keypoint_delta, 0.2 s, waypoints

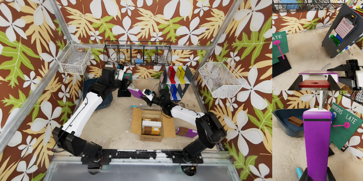R 51 676 498, -81 26 52, 46 -28 84, 22. L -52 534 512, 58 49 66, 81 -27 -51, 36. Camera 880, 1 77 63, 100 -1 0

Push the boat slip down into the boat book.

R500499500510494518490507481 L513525501491500508508494497
